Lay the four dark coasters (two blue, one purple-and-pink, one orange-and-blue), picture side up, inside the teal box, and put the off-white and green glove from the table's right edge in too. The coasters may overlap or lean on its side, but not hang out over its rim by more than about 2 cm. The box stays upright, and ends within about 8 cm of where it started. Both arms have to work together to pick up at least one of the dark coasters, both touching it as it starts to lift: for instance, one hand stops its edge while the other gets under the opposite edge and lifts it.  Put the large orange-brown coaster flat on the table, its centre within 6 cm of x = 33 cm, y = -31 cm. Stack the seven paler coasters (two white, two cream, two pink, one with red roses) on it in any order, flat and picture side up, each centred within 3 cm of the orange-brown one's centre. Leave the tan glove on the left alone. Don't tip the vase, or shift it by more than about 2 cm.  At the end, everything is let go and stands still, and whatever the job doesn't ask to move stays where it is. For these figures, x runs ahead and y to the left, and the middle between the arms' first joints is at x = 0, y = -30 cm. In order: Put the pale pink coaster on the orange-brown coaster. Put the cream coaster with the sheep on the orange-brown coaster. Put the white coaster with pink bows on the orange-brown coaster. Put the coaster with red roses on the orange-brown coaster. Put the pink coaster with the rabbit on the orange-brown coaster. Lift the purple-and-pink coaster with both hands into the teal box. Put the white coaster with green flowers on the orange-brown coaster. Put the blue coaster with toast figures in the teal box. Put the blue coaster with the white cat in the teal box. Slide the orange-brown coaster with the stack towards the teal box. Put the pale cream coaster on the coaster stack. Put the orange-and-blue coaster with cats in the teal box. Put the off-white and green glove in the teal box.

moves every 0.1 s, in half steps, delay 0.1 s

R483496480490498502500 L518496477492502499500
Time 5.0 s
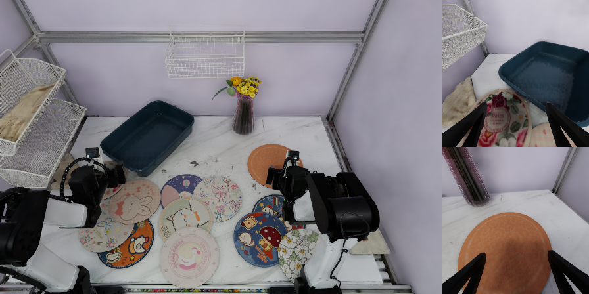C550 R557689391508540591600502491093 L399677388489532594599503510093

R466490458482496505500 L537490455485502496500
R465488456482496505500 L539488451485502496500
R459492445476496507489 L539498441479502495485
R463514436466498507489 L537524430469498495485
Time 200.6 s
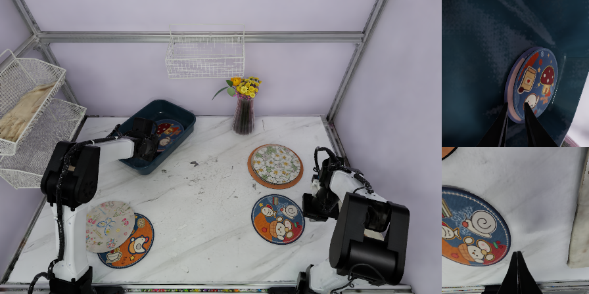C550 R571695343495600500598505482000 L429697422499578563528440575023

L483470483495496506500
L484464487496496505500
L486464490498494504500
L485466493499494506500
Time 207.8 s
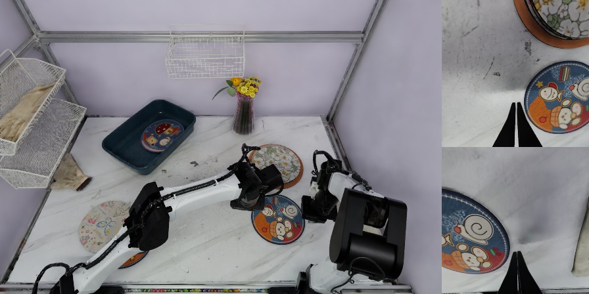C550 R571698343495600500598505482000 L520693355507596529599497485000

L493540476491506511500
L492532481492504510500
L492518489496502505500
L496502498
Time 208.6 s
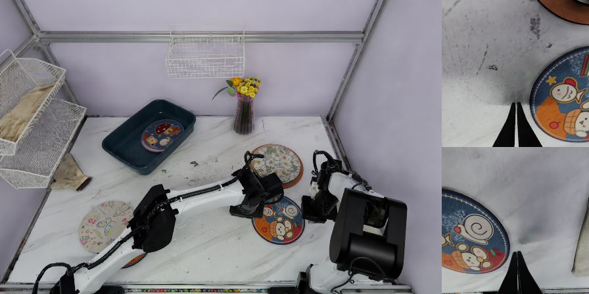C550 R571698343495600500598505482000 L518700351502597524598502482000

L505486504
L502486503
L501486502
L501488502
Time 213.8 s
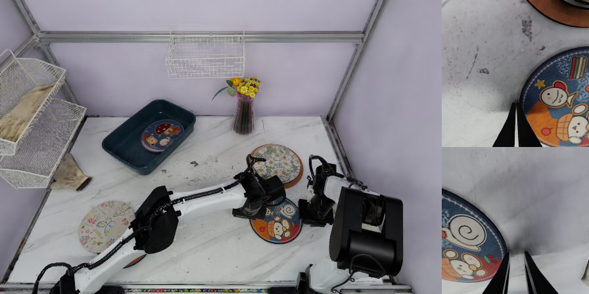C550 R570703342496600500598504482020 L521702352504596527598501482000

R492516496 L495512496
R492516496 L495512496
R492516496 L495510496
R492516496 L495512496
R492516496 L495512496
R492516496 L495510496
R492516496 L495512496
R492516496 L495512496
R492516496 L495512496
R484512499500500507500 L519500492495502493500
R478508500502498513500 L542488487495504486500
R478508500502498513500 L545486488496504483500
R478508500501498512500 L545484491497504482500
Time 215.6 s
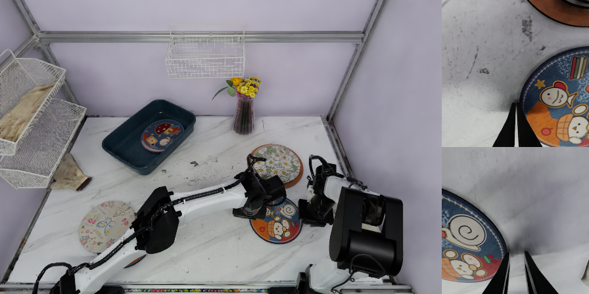C550 R570703342496600500598504482020 L521702352505596526598500482000

R478508500501498512500 L575416489489508432500
R478508500501498512500 L574404487487510426500
R478508500501498512500 L574390490490510422500
R478508500501498512500 L577376498492508418500
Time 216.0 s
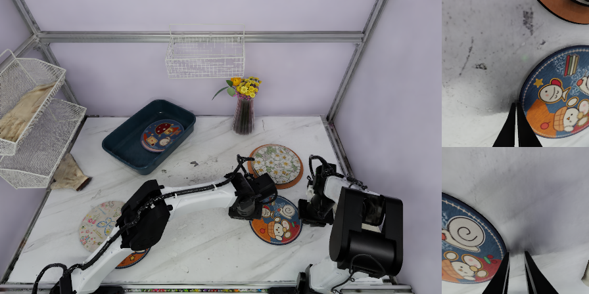C550 R570703342496600500598504482020 L520702349520596518597483483000

R478508500501498512500 L577378505499506428500
R478508500501498512500 L578380514505506441500
R478508500501498512500 L578374514505506438500
R478508500501498512500 L576368508503506427500
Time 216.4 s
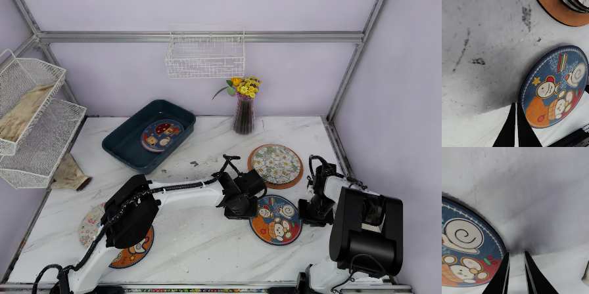C550 R570703342496600500598504482020 L521700348532594514594470485000

R478508500501498512500 L575368506504506432500
R478508500501498512500 L577366512508506438500
R478508500501498512500 L577374517511506449500
R478508500501498512500 L576372511507508439500
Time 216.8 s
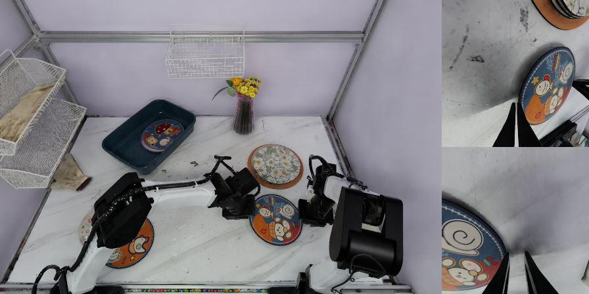C550 R570703342496600500598504482020 L521698348541590513591460488000

R478508500501498512500 L575374506508510441514
R478508500501498512500 L575374506509510443507
R478508500501498512500 L579372508511510449500
R478508500501498512500 L582372506511512449500
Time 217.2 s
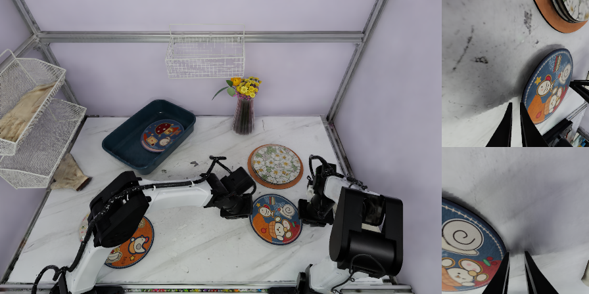C550 R570703342496600500598504482020 L520698349545589512589456490005

R478508500502498513500 L578374504512512450500
R478508500501498512500 L578374504512512450500
R478508500501498512500 L577372502509510440500
R477508499502498513500 L573384500504510432500
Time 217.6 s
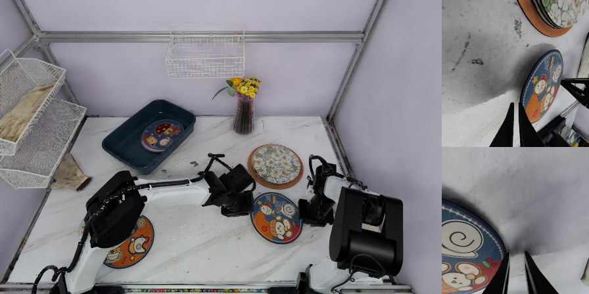C550 R570703342497600500598503482020 L522690350551585514586450489004

R476508500500498514500 L563410495499510428512
R474508498500498514500 L549436490494510431512
R476508500500500514500 L541456486491510435523
R477508499502500513500 L536468485491508438517
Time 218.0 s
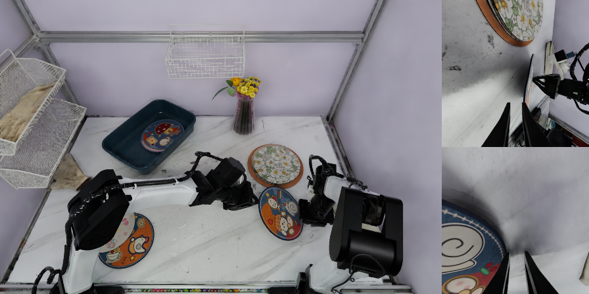C550 R570703342497600500598503482020 L526681351573567514568427491024

R480508499501500512500 L536474485490508441524
R480508499501498512500 L532484483489506446516
R482508498501500512500 L529496485487504450522
R484508499500500510500 L527506496488500452514
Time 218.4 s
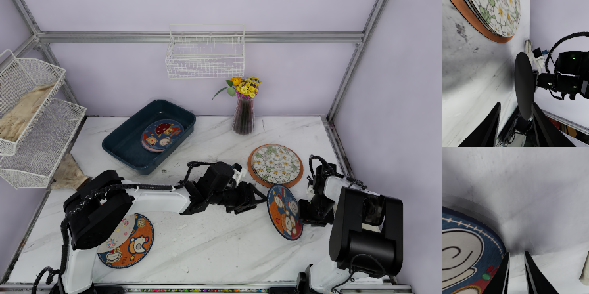C550 R570703342497600500598503482020 L531678348589544508544411494054

R486508498501500509500 L529512499488496455517
R487508499500500507500 L532514500487496458510
R489508498500500507500 L531528495486496466505
R492508499500500507500 L530538491486498473500
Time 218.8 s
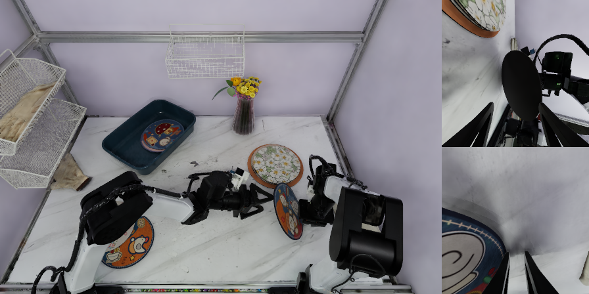C550 R570703342497600500598503482021 L536679347597524506524403500071

R492508499500500507500 L518512502494496477500
R492508499500500507500 L509480516500494478500
R489508498500500507500 L503452525506492481500
R489508498500500507500 L499448527507492485500
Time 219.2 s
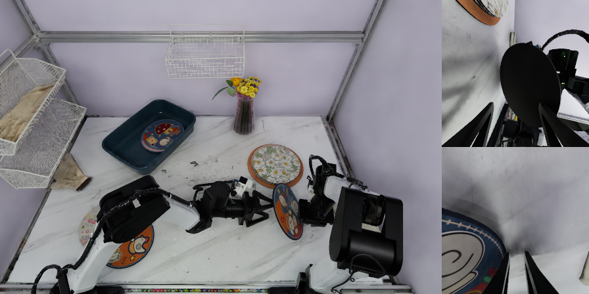C550 R570703342497600500598503482021 L539681345599516505516401504071

R489508498500500507500 L498452526506492488500
R492508499500500507500 L498454526506494491500
R492508499500500507500 L497448524508494490500
R490508500500500507500 L497444524508494490500
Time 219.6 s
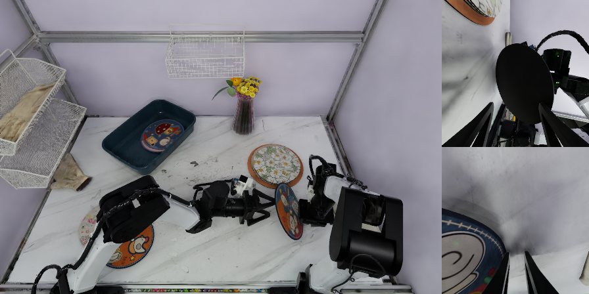C550 R570703342497600500598503482021 L539679345599514505514401504071

R489508498500500507500 L496444525508492490500
R489508498500500507500 L494448526509492491500
R492508499500500507500 L494450526507492493500
R492508499500500507500 L494458526507492493500
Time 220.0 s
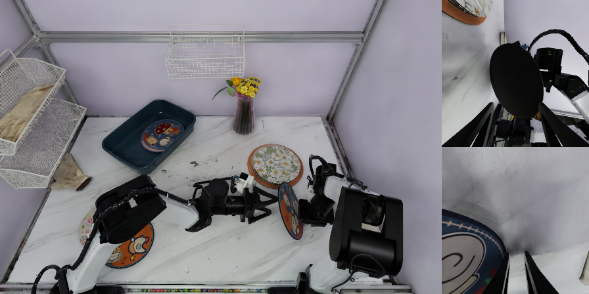C550 R570703342497600500598503482021 L539675345599511505511401503071

R490508500500500507500 L494468526507492495500
R489508498500500507500 L494474526505492497500
R489508498500500507500 L494476526505492497500
R490508500500500507500 L494476526505492497500
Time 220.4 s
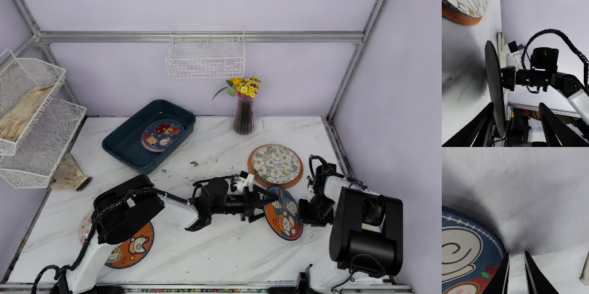C550 R570703342497600500598503482021 L539673345599511505511401502071

R490508500500500507500 L494476526505492497500
R492508499500500507500 L494478526505492497500
R492508499500500507500 L495482521505494497500
R489508498500500507500 L499490513
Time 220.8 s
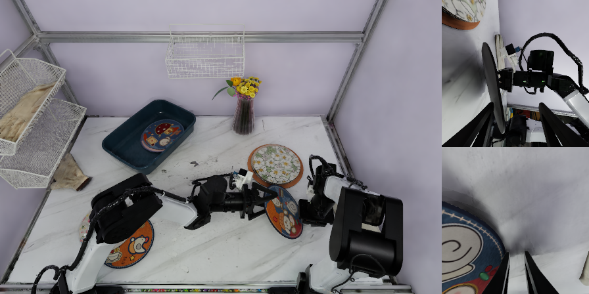C550 R570703342497600500598503482021 L538671347599509507509400501071

R489508498500500507500 L501498504
R489508498500500507500
R492508499500500507500
R490508500500500507500
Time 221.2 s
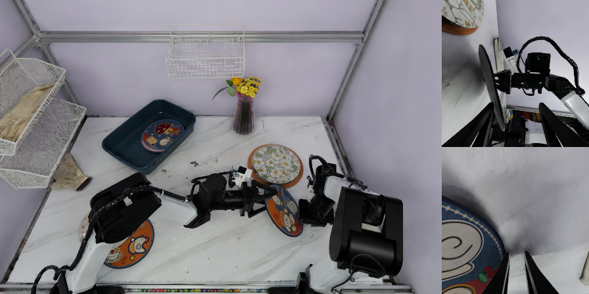C550 R570703342497600500598503482021 L538670348599509508509400500071

R489508498500500507500
R500506497500500507500 L506532498501500516480
R515504497500500507500 L509562496503500532480
R512504496500498507500 L502584496505500545467
